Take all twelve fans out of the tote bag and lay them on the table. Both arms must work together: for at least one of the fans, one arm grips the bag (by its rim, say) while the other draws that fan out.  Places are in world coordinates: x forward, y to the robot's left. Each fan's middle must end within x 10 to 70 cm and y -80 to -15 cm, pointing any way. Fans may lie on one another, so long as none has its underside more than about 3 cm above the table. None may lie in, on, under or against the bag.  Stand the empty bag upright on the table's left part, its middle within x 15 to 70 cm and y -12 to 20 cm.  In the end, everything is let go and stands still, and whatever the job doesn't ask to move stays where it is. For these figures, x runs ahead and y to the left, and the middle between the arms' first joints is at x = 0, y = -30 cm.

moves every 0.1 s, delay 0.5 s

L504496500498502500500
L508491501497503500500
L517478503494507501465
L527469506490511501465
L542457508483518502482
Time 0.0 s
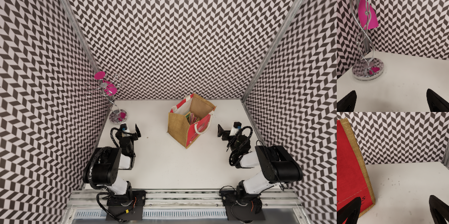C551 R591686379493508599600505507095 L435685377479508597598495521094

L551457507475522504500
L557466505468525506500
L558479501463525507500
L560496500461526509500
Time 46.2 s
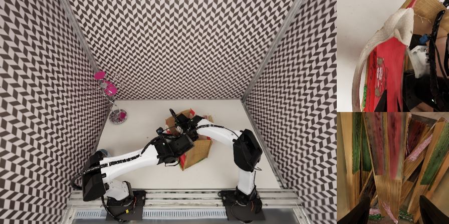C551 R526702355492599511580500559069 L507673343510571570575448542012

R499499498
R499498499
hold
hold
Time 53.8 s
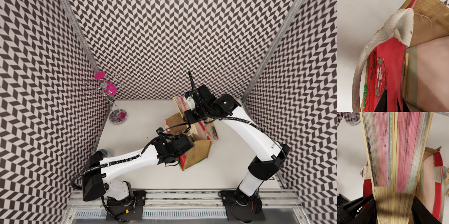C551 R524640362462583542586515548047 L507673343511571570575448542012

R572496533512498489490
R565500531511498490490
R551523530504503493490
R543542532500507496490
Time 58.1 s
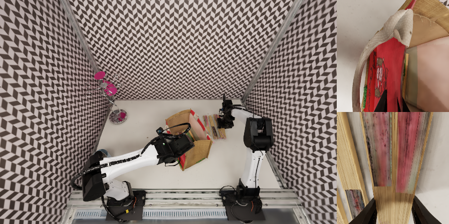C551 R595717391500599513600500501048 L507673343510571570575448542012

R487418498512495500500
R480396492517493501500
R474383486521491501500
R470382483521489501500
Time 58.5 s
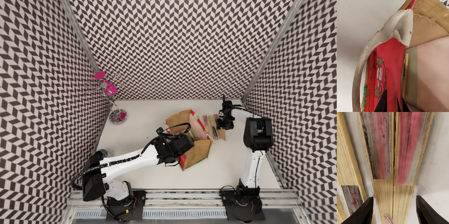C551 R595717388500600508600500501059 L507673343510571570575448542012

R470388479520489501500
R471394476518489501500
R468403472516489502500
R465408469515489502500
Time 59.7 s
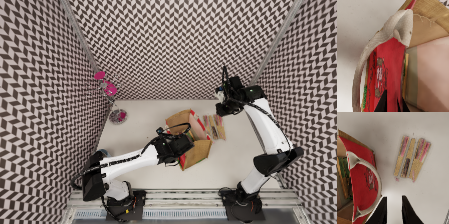C551 R562649369486592536594501534007 L507673343510571570575448542012

R465538490493501498500
R482556497491503495500
R494568505492504493500
R495569511494503494500
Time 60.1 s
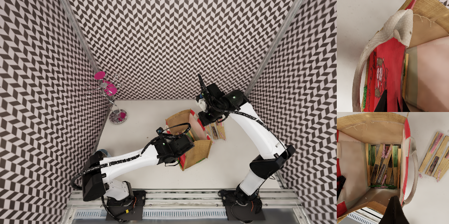C551 R537650355478593528588506548000 L507673343510571570575448542012

R496562518500504498500
R497556523504504501500
R498551525507504503500
R496549528508503503500
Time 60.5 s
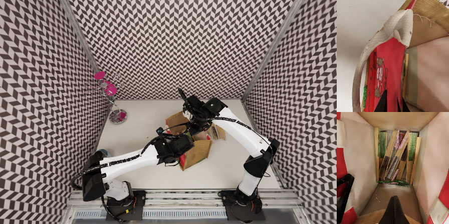C551 R531669349488599512588504548000 L507673343510571570575448542012

R493537526509502504500
R492526524509501504500
R491508520509501505500
R490498517508500504500
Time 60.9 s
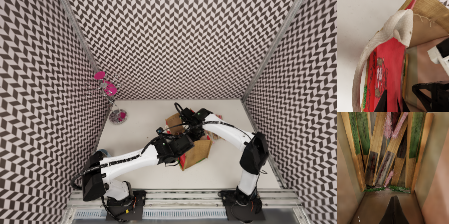C551 R534693351496600505589501545000 L507673343510571570575448542012

R492494514507500503500
R493494511506500503500
R494493510505500502500
R495493509505500502500
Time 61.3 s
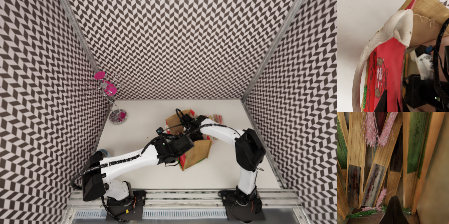C551 R535705354497600506590500543000 L507673343510571570575448542012

R495494507504500502500
R496494506504500502500
R496494505503500502500
R497495503
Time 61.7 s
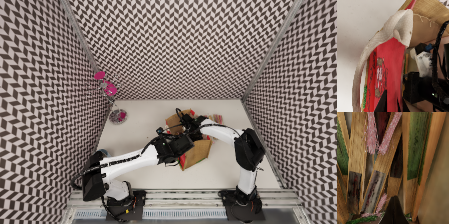C551 R534705356495600509590500543000 L507673343510571570575448542012

R498495502
R499495501
R499495501
R499496500
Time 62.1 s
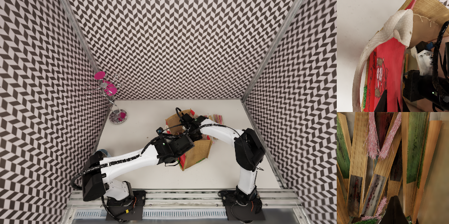C551 R533705357495599511590500543000 L507673343510571570575448542012

R500496500
R500497500
R500497500
hold
hold
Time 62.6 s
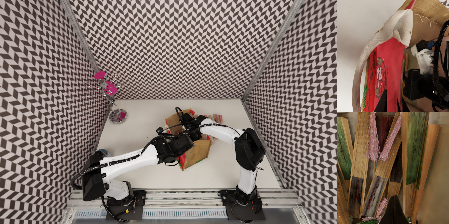C551 R533705358494599512590500543000 L507673343510571570575448542012

hold
hold
R505501501502500494500
R510502502505500488500
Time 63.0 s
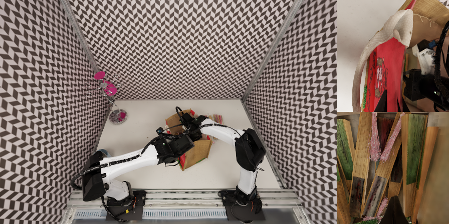C551 R533704358494599513590500543000 L507673343510571570575448542012

R519504505509501479500
R524508505512501472500
R524512505510502473500
R523517505508503475500
R519525504504503482500
R514530502502503488500
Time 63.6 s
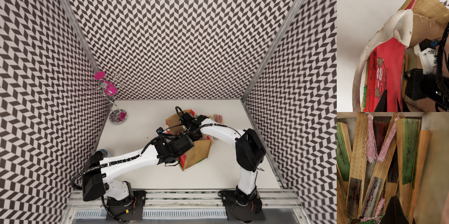C551 R535703359500598518590492543000 L507673343510571570575448542012

R509532499500502492500
R507534497499502494500
R506529497499501495500
R505523497499501495500
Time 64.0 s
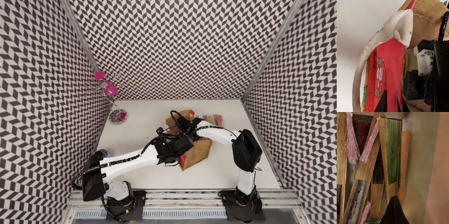C551 R539704361520594528586469541000 L507673343510571570575448542012

R505519496499501496500
R505517496498501495500
R506518495498501495500
R506517494497501495500
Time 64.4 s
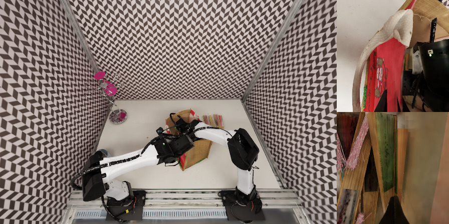C551 R540709361523593529586466539000 L507673343510571570575448542012

R501516492497501498500
R496510492496500501500
R487505491496500506500
R480504489495499509500
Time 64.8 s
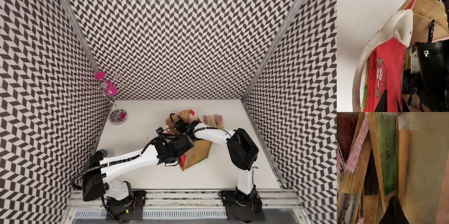C551 R540709362523592530586466539000 L507673343510571570575448542012

R475505487493499512500
R471505485492499514500
R472502486492499514500
R475499486492499513500
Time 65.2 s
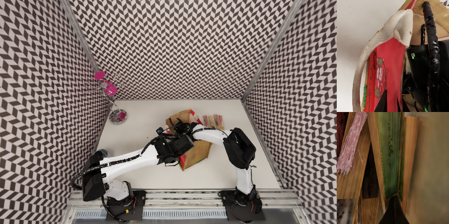C551 R541713360526592528585464539000 L507673343510571570575448542012

R477487487492499512500
R480475488493499511500
R486472493491500516500
R495472498489501521500
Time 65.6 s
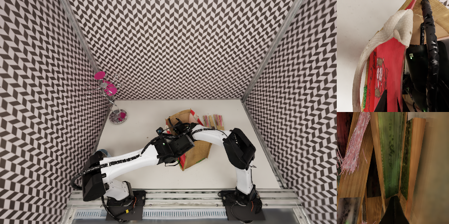C551 R538713359523593528586468539000 L507673343510571570575448542012

R499477500490501521540
R501481502492500519540
R497488496494498513525
R493492494496496509500
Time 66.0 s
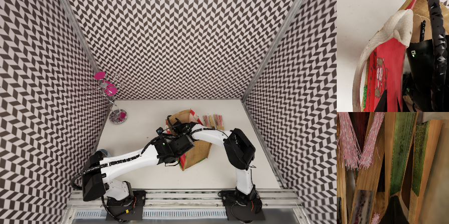C551 R533711357514596522588477541000 L507673343510571570575448542012

R492492495498496507500
R494491497499497506500
R495491498500498505500
R496491499500498504500
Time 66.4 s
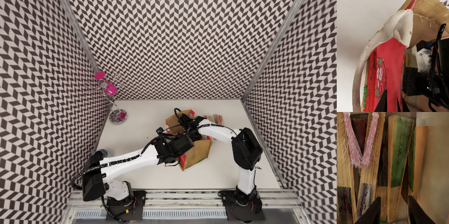C551 R535707359501599515592494538039 L507673343510571570575448542012

R497491499500498504500
R498493500501499503500
R499496500
hold
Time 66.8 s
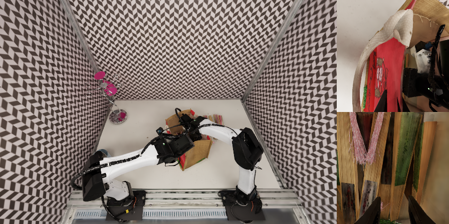C551 R534707358498599512592497539039 L507673343510571570575448542012

hold
hold
R496503500499504501494
R492506500499508502494
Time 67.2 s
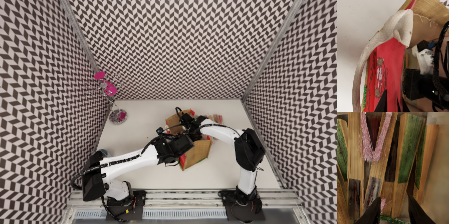C551 R533704358494599513591500541039 L507673343510571570575448542012

R484510500498516504500
R478514500498523506500
R476516499497523505500
R478517500497521505500
R485512502498515503500
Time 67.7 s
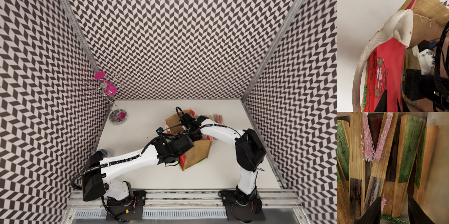C551 R533704358493599513592501540034 L507673343510571570575448542012

R490507504499510502500
R493505504499506501500
R494505503499504500500
R495505503
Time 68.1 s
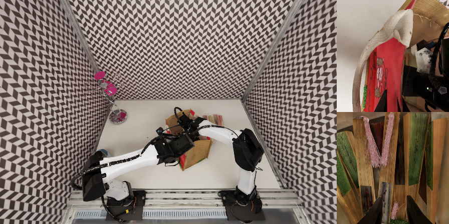C551 R527707356491599513597507522034 L507673343510571570575448542012

R495506503
R497506501
R498503500
hold
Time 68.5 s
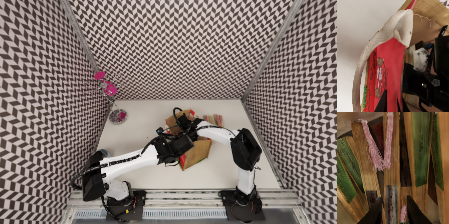C551 R526708357489599513598509515034 L507673343510571570575448542012

hold
hold
hold
hold
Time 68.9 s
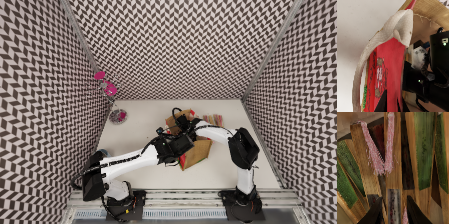C551 R525709357490599512599508513034 L507673343510571570575448542012

hold
hold
hold
R501504500
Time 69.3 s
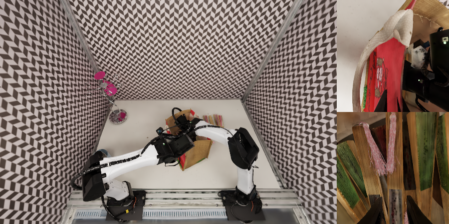C551 R524709357490599512599509513034 L507673343510571570575448542012

R501508500
R501515500
R501521500
R502523498
R502520498
R501513499
R500507500
R501506500
R502506499
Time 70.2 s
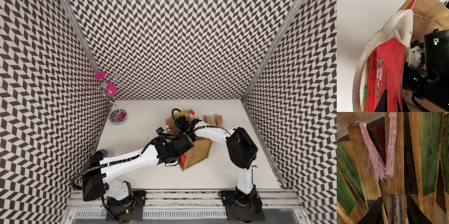C551 R524713357490599512599508513034 L507673343510571570575448542012

R502506499
R502505499
R502505499
R502505499
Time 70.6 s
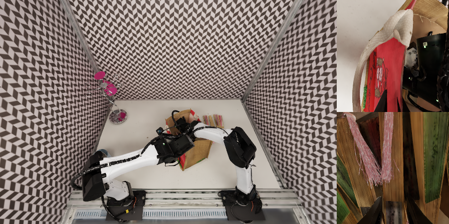C551 R525715357490599512599508513034 L507673343510571570575448542012

R502505499
R502505499
R502505499
R502505499
R502505499
R502505499500500500466
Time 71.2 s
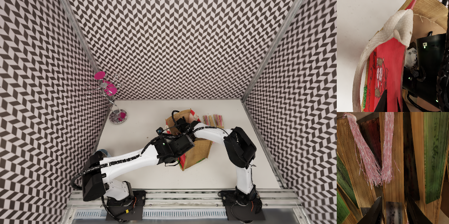C551 R525715357490599512599508513034 L507673343510571570575448542012

R502506499500500500466
R501505498499499501475
R500506497499499501475
R500506497499500501475
R500506497
R500501497
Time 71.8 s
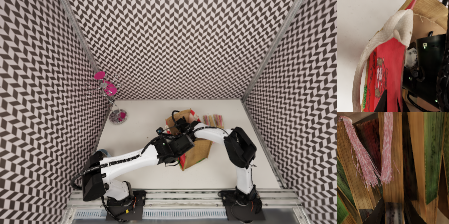C551 R525715358491599513599508513025 L507673343510571570575448542012

R500495497
R500479497
R500463497
R499454499
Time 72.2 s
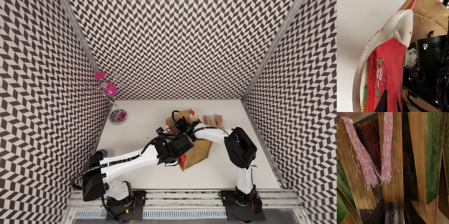C551 R525715358490599514599508513025 L507673343510571570575448542012

R498450500
R500460497
R501470496
R501477497
R500480498
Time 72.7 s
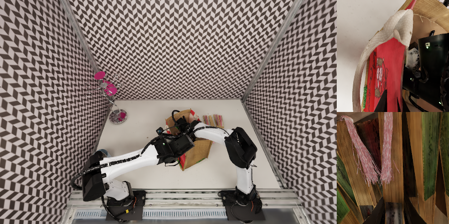C551 R525712358491599513599507513025 L507673343510571570575448542012

R499479499
R498479500
R497481500501499503490
R498486501
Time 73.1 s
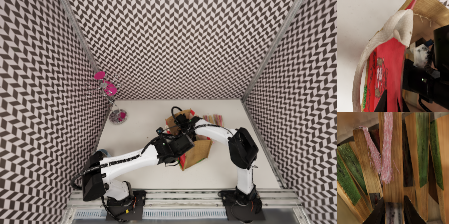C551 R525707358492599512599506513025 L507673343510571570575448542012

R499495499
R501501498
R501503499
R501502500
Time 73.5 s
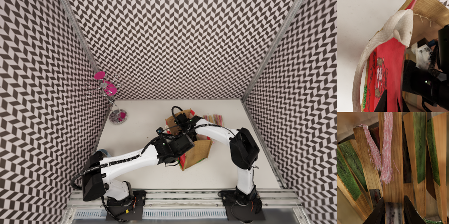C551 R525703357491599513599508513025 L507673343510571570575448542012

R500502501
R500502501
R500502501
R500502501
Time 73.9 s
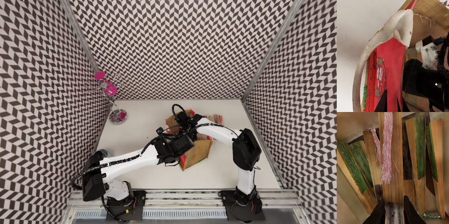C551 R525701357489599512599509513025 L507673343510571570575448542012

R500502501
R500502501
R500502501
R500498500501499500490
R500494500501497500490
R501484498504489500490
R502474497507481501490
R502460497512476504490
R501449497516473506490
R499440501519479509490
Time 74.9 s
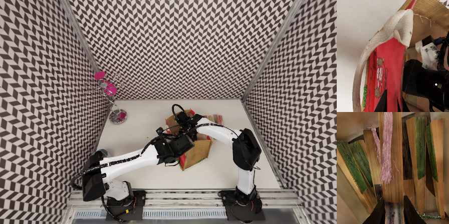C551 R525701357489599512599509515025 L507673343510571570575448542012

R496436506520486512490
R493430512518492512490
R490421519517496513490
R491412520513498511490
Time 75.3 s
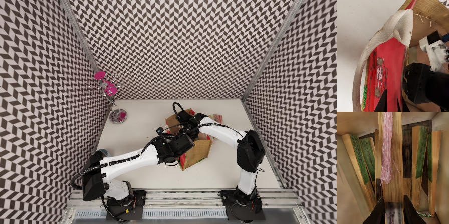C551 R525691357483597519594510534025 L507673343510571570575448542012

R498410516508499507490
R508428511
R515453506497500496490
R537489504494501489490
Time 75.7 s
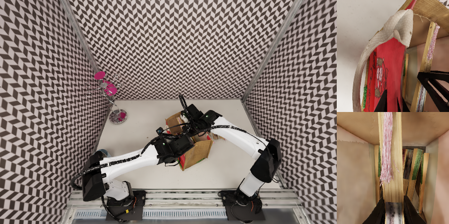C551 R523670359469589533587512547025 L507673343510571570575448542012

R555508507494501485490
R575519512496502483490
R583514518500502484490
R582506519504501486490
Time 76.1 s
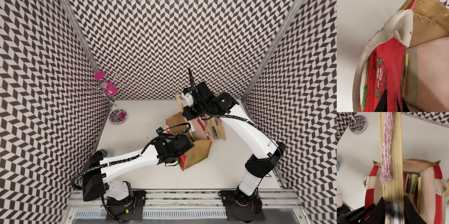C551 R522637367459579546586516549025 L507673343510571570575448542012

R577499520507499487490
R571510521505501489490
R567522524502503490490
R559544526496507494490
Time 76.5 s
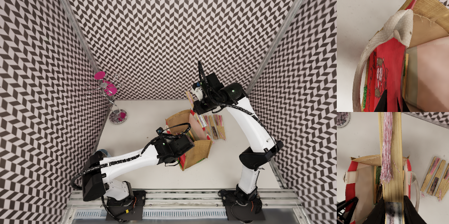C551 R543641372475587542590505543025 L507673343510571570575448542012

R551558528492510497490
R546569528489514499490
R544574530488516501490
R544581531486517502490
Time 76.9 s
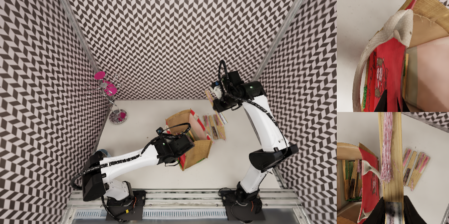C551 R569645377488589543592494538025 L507673343510571570575448542012

R545583530485519503490
R541581527487518503490
R537579523488517502490
R527570517493512502490
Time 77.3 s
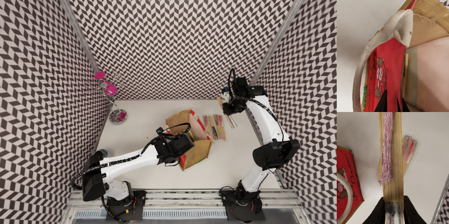C551 R587665383497595532597494525025 L507673343510571570575448542012

R519564513497508501490
R511553509500505501490
R507546508501503501490
R504539508
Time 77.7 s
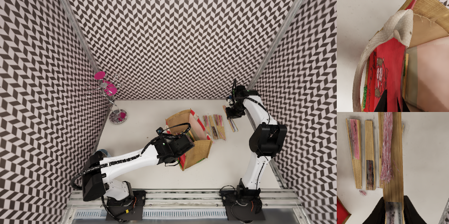C551 R602691391501599515600498508025 L507673343510571570575448542012

R503534505
R502527503
R501522501
R501517500
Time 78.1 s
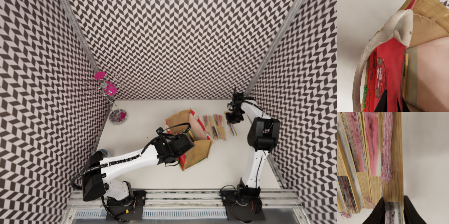C551 R607708394501599511600499503025 L507673343510571570575448542012

R500515499
R500514497
R500514496498501501490
R500513495497501501490
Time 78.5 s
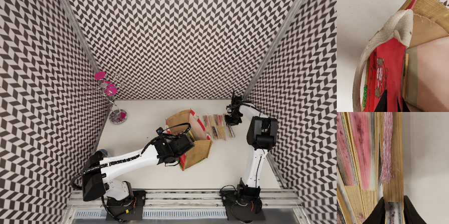C551 R608714395501599513600499502025 L507673343510571570575448542012

R500513495497501501490
R500510496498501501490
R500507497
R500503499
